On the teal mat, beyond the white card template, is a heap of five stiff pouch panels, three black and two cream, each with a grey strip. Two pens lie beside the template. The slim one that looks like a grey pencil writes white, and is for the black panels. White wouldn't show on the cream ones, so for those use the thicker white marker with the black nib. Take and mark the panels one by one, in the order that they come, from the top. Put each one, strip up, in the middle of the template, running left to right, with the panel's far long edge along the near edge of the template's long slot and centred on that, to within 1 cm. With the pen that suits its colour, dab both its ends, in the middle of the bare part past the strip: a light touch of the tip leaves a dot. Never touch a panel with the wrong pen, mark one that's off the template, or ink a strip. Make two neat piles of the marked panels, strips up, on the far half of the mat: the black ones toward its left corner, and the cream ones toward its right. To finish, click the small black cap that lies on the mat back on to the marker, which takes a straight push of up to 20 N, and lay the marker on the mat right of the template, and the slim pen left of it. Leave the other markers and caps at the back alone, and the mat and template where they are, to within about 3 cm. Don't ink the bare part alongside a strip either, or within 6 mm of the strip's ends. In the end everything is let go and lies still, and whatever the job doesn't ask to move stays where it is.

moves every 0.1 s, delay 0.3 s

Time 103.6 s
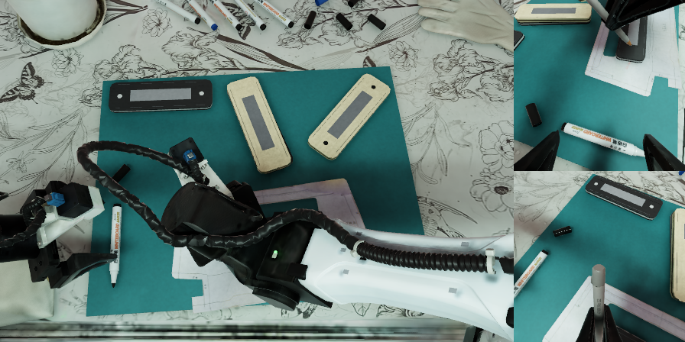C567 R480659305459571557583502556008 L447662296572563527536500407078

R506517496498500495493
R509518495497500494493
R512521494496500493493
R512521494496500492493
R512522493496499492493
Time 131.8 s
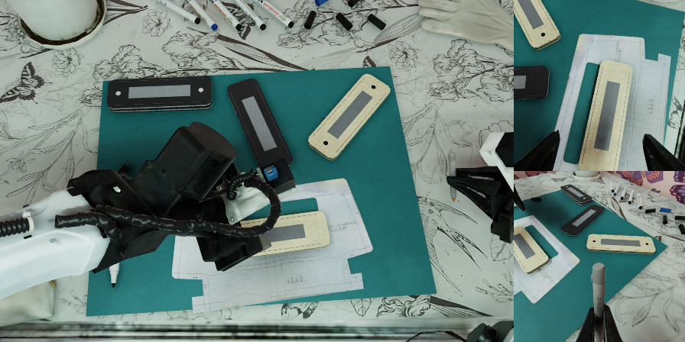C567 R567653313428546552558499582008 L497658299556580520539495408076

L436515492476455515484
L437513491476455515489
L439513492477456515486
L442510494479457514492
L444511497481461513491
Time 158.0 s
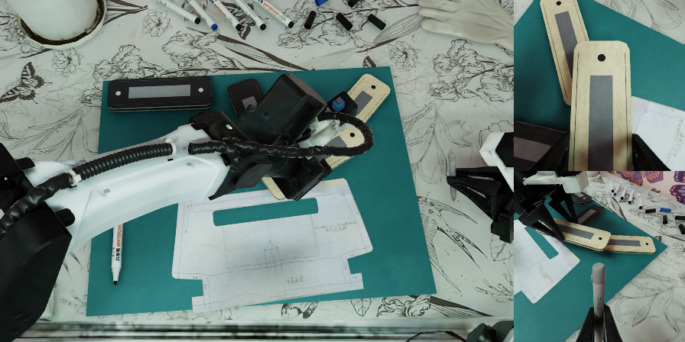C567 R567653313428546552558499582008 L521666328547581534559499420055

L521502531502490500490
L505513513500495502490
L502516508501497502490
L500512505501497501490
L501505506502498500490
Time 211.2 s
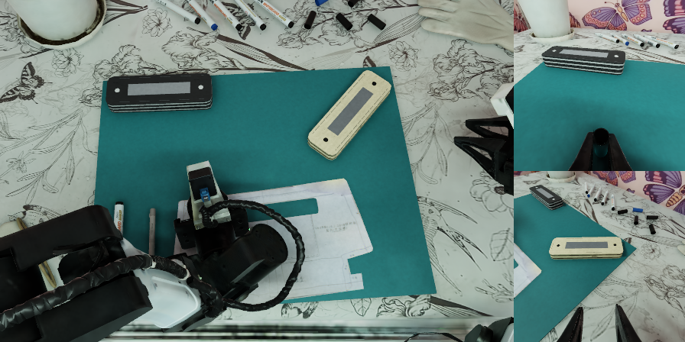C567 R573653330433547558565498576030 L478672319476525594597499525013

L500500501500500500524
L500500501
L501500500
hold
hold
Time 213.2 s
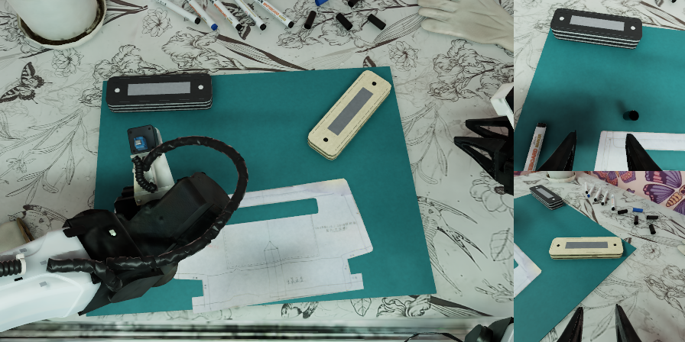C567 R573653330433547558565498576030 L466660310493574567598494517045

L476510464458514493500
L476515469464512493500
L480521474472509495500
L486523480479506497500
L495517486487504498500
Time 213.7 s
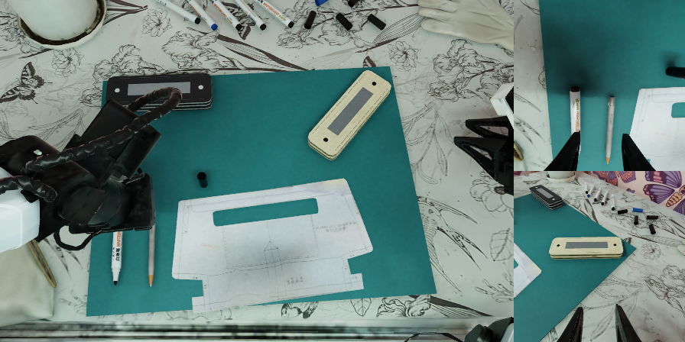C567 R573653330433547558565498576030 L453663302503598520599495511038

L499511490491502499500
L501504492495502498500
L501501494496501498500
L501499494497501497500
L501499494497501498500
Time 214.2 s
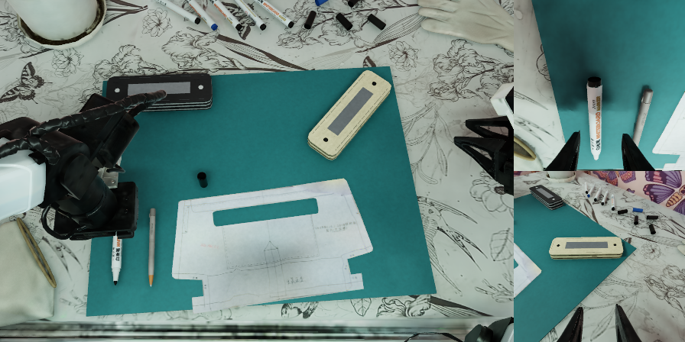C567 R573653330433547558565498576030 L448671297503600499600497509038

L501498495497501498500
L501498495498501498500
L501499495498500498500
L500499497
L500499498
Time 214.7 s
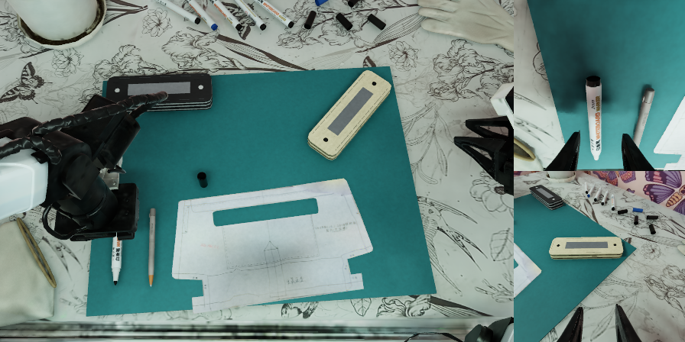C567 R573653330433547558565498576030 L448671297504600498600496508038

L499499498
hold
hold
hold
L499504497498500501500
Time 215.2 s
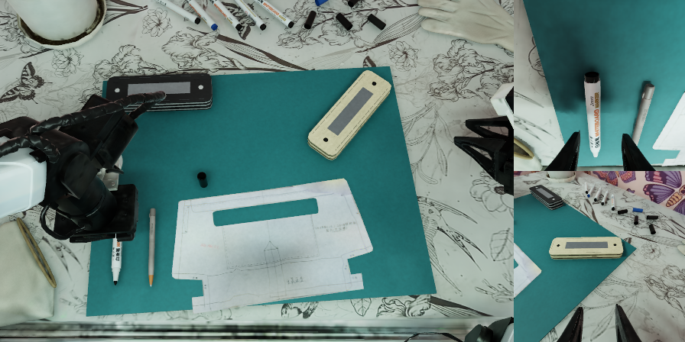C567 R573653330433547558565498576030 L448671296505600496600495508038

L498510495496500502500
L497514493494500503500
L496519491492500504500
L496518491492500504500
L496515493494500503500
L497510495496500502500
L498507496497500502500
L498507496497500502500
L498507496497500502500
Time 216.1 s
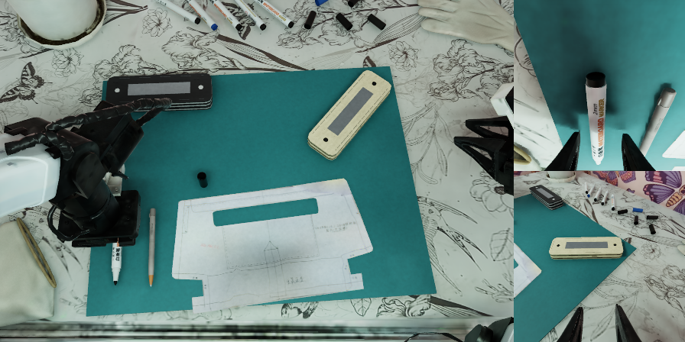C567 R573653330433547558565498576030 L447675294503599490600498508038

L498506497497500502500
L499506497
L499505497
L499502499
hold
hold
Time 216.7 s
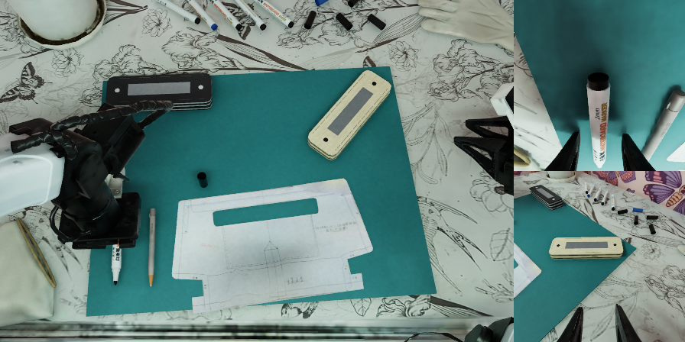C567 R573653330433547558565498576030 L447676294502599487600499508038

hold
L500500500500500500462
L501500500500500500462
L501500500501500500485
L501500501501500500489
L501500501501500500489
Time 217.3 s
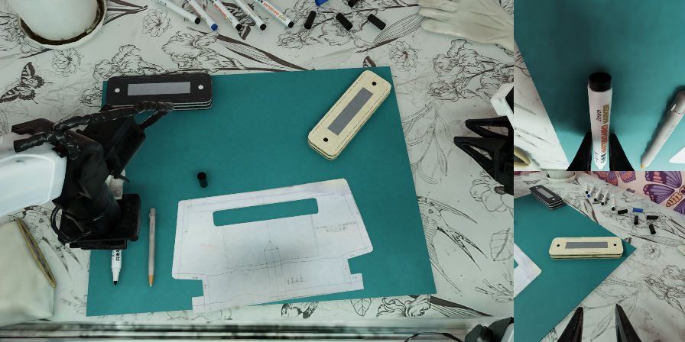C567 R573653330433547558565498576030 L447677293501599487600500508014

L500500501500500499489
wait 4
L502489506505499498490
L503479510510499497490
L505460519521496496490
L507444525529493497490
L511432531539488500490
L516426534545485503490
L523430538551483502490
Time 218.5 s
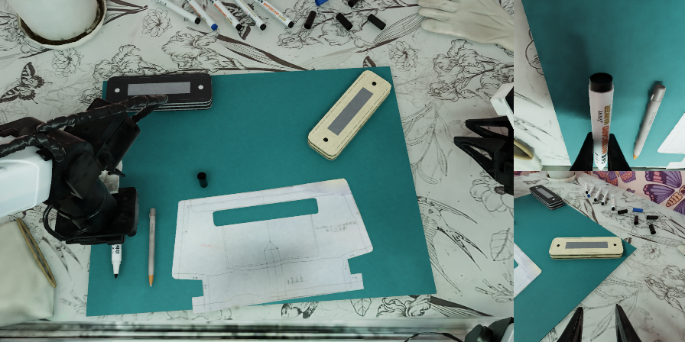C567 R573653330433547558565498576030 L448670296505600497599496509012

L527432544555481501490
L529444545557480499490
L529454543557480499490
L526461537556480498490
L524463533556480498490
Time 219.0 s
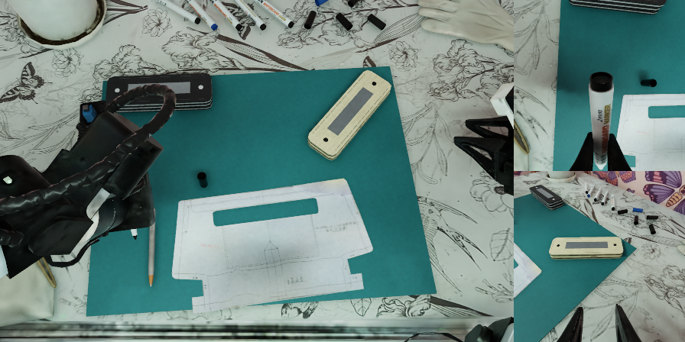C567 R573653330433547558565498576030 L458648304500587549599492514012

L522468528554481500490
L521470524552482502490
L522477521545485499490
L522481518540487496490
L517494513527491497490
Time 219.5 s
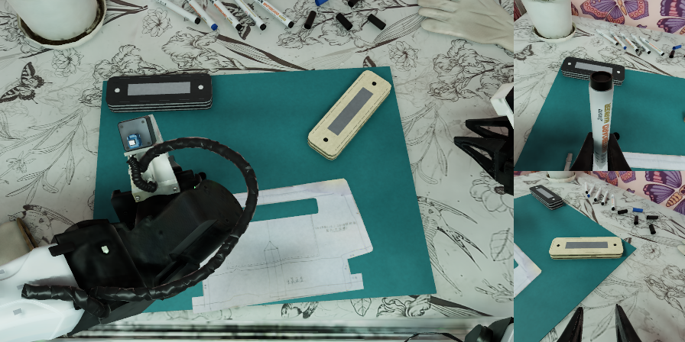C567 R573653330433547558565498576030 L470643313487545588598490520012

L513508508517494501490
L506512503509496502490
L500505499505497501490
L499493499504497498490
L499493499504498498490
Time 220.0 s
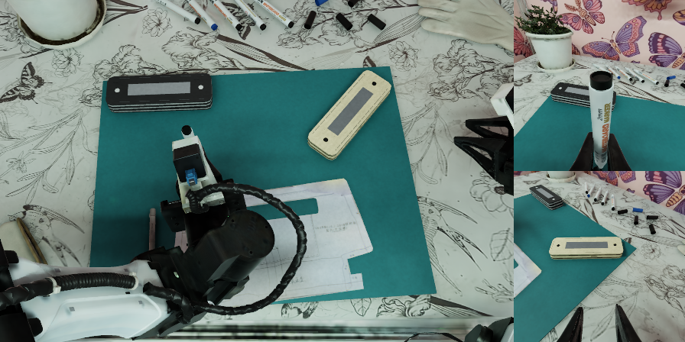C567 R573653330433547558565498576030 L478650319478516596597495523012

L499495498503498498490
L499495498503498498490
L498496498502498498490
L498496498502498499490
L499497498
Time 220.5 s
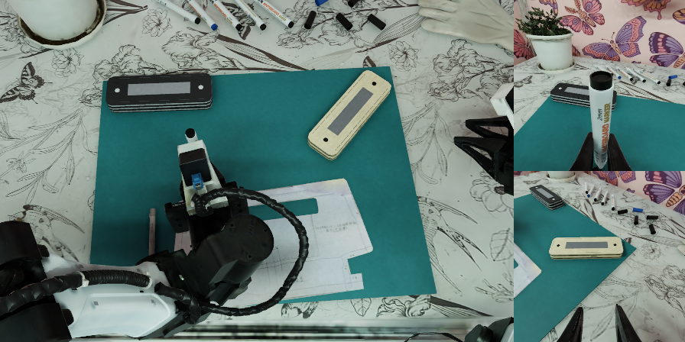C567 R573653330433547558565498576030 L478651320477513596597495524012

L499498499
hold
hold
hold
hold
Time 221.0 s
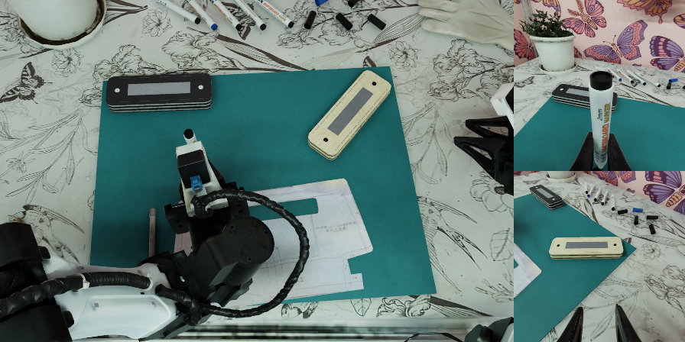C567 R573653330433547558565498576030 L478650319476512596597494525012

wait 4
L500505501499500501490
L500509501499500503490
L500513501498500503490
L500513501498500503490
L500509501498500502490
L500509501499500502490
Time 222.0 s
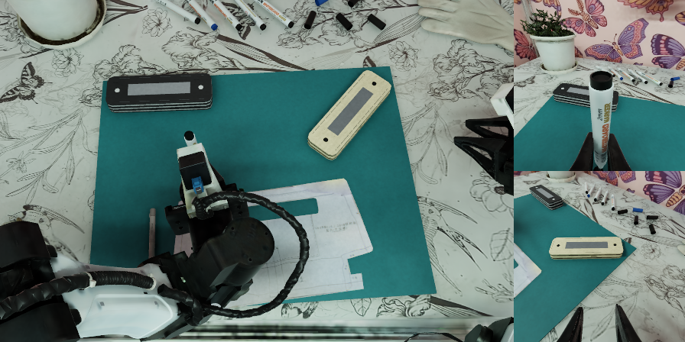C567 R573653330433547558565498576030 L477652319475512596597496525012

L501509501
L501510501
L501505501
L501503501
L501504501
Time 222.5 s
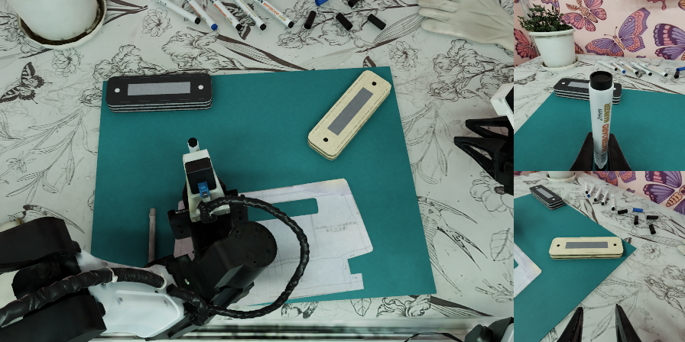C567 R573653330433547558565498576030 L477656319475513596597501525012

L501504501
L501505501
L501505501
L501503501
hold
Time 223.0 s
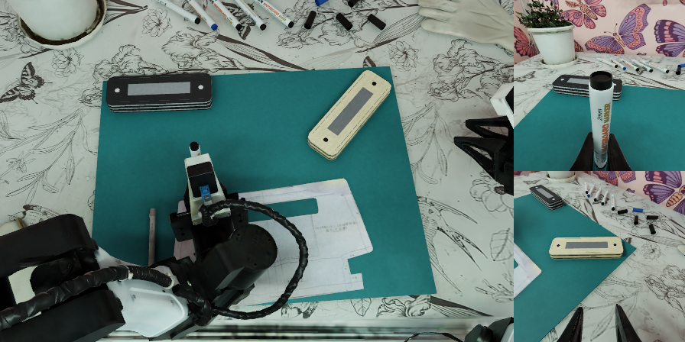C567 R573653330433547558565498576030 L477659319475513596597501525012

L501502501
L501502501
L501502501
L501501501
L501501501
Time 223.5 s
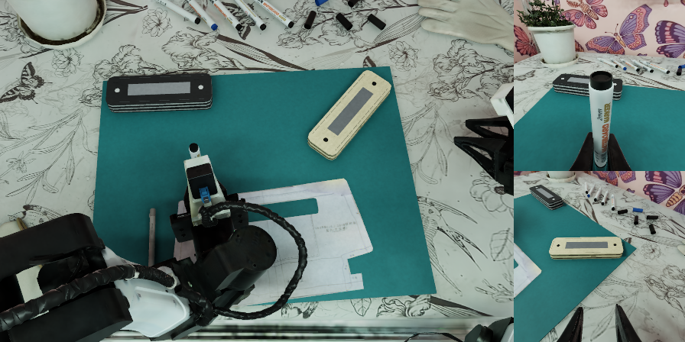C567 R573653330433547558565498576030 L477660319474513596597500526012

L502502500
L502502500
L502501500
L501501501
hold
L500510498496503504490
L499520496493504509490
L497529494490506513490
L495538493487507517490
L493547490484509520490
L491556488480511524490
L488565484477512527490
L485573481474514531490
L482581478470515534490
L478590475466516538490
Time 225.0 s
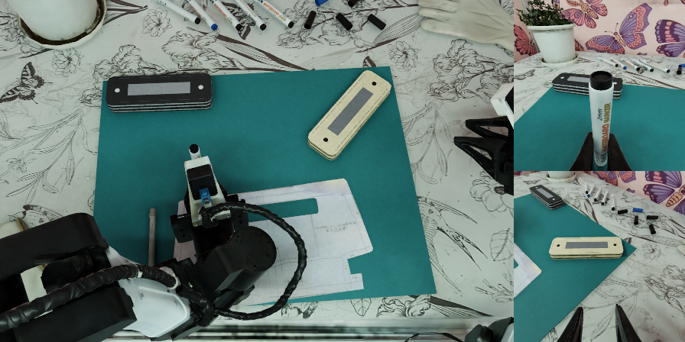C567 R573653330433547558565498576030 L477661319474513596597500526012

L478588475467516537490
L479587475467516537490
L479586475467516537490
L479586476467516537490
L479586476467516537490
L479586475467516537490
L479586475467516537490
L479586475467516537490
L487562484476512527490
L495538492486508517490
L498515497494504507490
L502493501502499498490
L500486500
L500477500
L500476498497500498490
L500475496494501495490
L513475491485502487490
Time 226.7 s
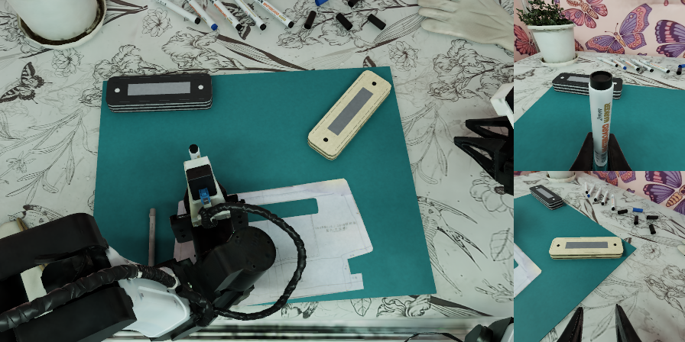C567 R573653330433547558565498576030 L477661319475513596597500525012

L525478486477503482490
L538488476465504485490
L540502466454506491490
L547511462449509491490
L554513461448511489490
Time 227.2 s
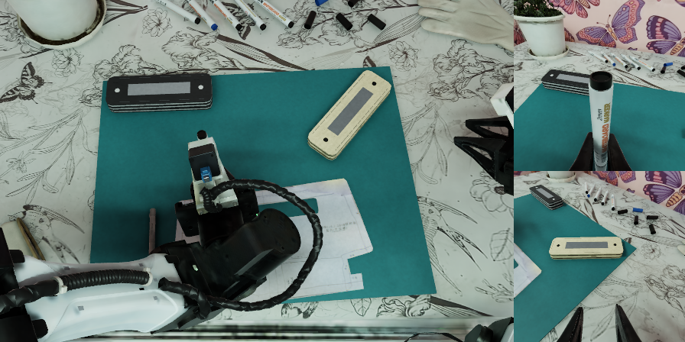C567 R573653330433547558565498576030 L484652318482528594597491521012

L556519461450511487490
L554522461452512486490
L554520463454511485490
L558514466455511483490
L557511472457509482490
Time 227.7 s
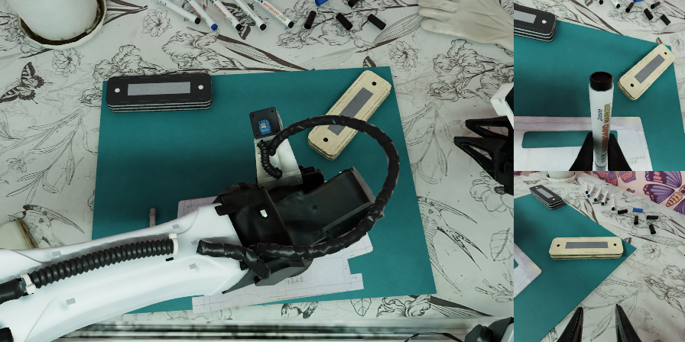C567 R573653330433547558565498576030 L510652311507574567596477514012

L556511475458509482490
L554515478464507485490
L554518481469506487490
L543519486479504492490
L531519492487502496490
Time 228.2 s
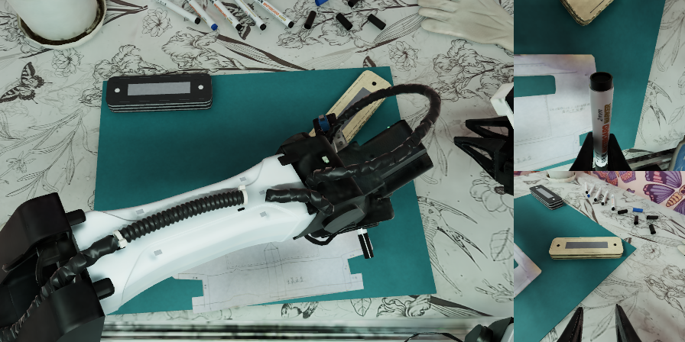C567 R573653330433547558565498576030 L535660302534592519591463517012

L514511497494500499490
L506503500
L501495502
L502492503
L502492503
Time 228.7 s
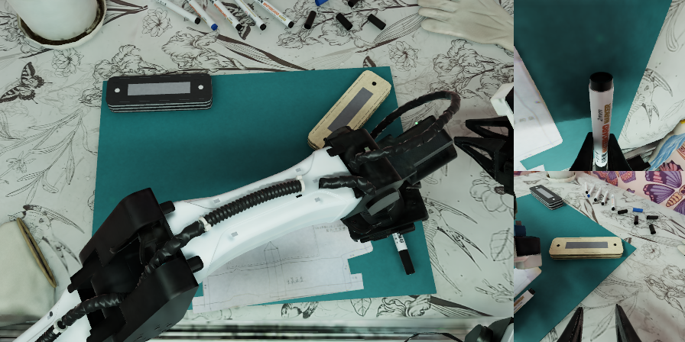C567 R573653330433547558565498576030 L550672300542591497589460522012

L502492503
L502492503
L502492503
L502493503
L501495502
L499497501
hold
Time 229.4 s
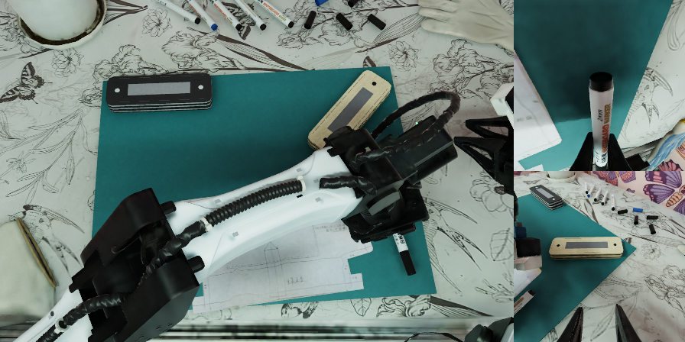C567 R573653330433547558565498576030 L550671299542591497589459522012

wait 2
L498504501500500501490
L497509502500500502490
L496513501500500503490
L496517501499500504490
L496518501499500504490
L496518501499500504490
L497512501
L499506502
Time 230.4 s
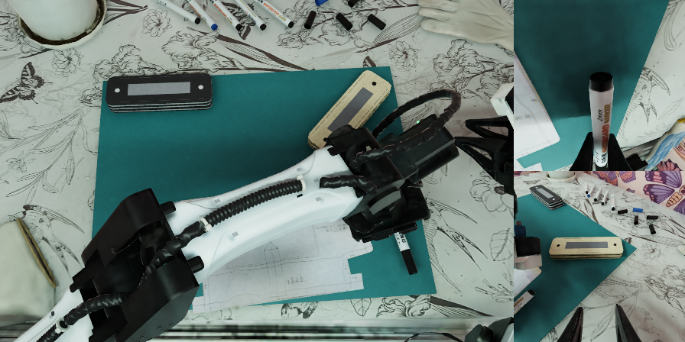C567 R573653330433547558565498576030 L550672299542591497589460523012

L500504503
L500504503
L500504503
L500504503
L499504503
L499503502
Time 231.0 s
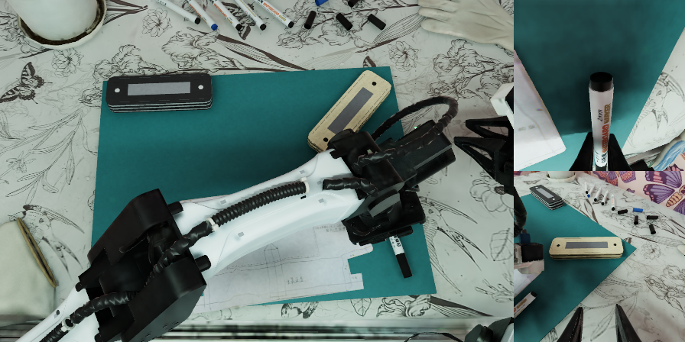C567 R573653330433547558565498576030 L550675299540592495590462523012

L499502502
hold
hold
hold
hold
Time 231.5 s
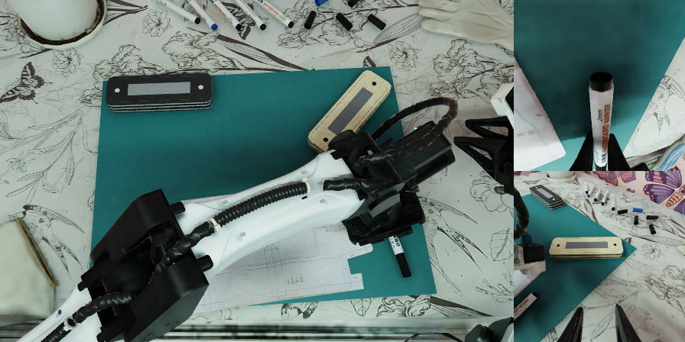C567 R573653330433547558565498576030 L550676299539592496590463524012

hold
hold
hold
L500499500500500499514
L500499499500500499513
L500500500500500499511
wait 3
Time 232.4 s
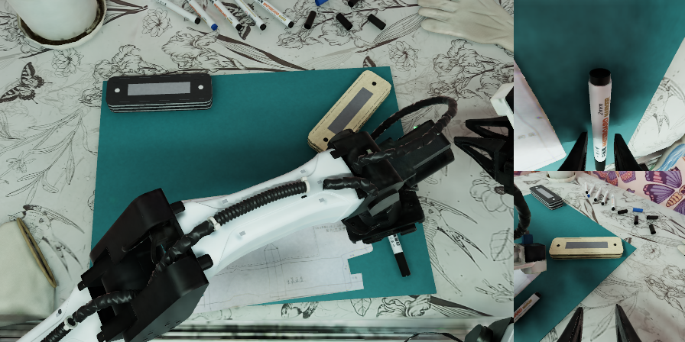C567 R573653330433547558565498576030 L550676300539592496590462523024

hold
hold
L501482501502501498500
L502464502504501495500
L492449505509506497505
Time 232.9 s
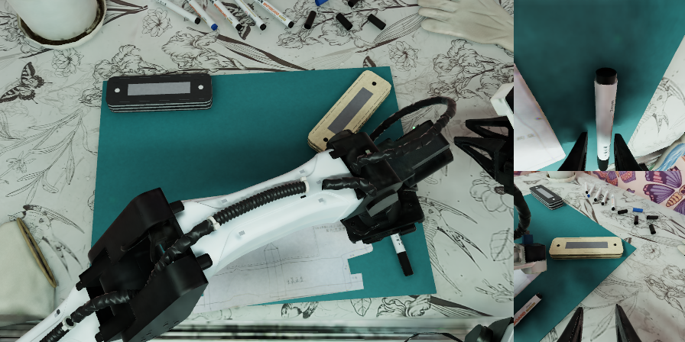C567 R573653330433547558565498576030 L550676300540592496589462523024

L483434508514509498505
L462431513520517504516
L442437515525522512514
L426451516527526519520
L419461517528527523513
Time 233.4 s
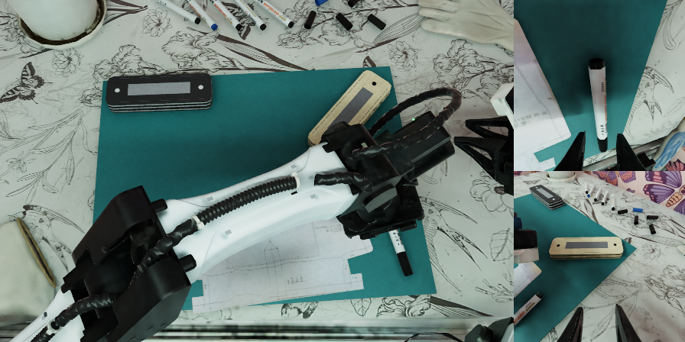C567 R573653330433547558565498576030 L547667300540591500590460515032

L421469514526526524519
L425471513524524523513
L445484509516518518510
L461497506510512515500
L480501504505506509500
